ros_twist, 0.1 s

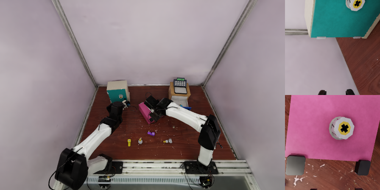R 315 -35 142, 41 -4 -91, 60 -74 30, 38. L 356 290 201, 83 40 -39, -29 -30 -91, 22. Camera -112 59 873, 64 1 -77, 0 -100 -2

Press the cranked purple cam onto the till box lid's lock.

right_twist: {linear: {x: -0.139, y: 0.063, z: -0.051}, angular: {x: -0.35, y: 0.76, z: 0.94}}
right_gripper: {position: 0.037}
left_twist: {linear: {x: 0.000, y: 0.011, z: 0.000}, angular: {x: -0.01, y: 0.02, z: 0.04}}
left_gripper: {position: 0.023}
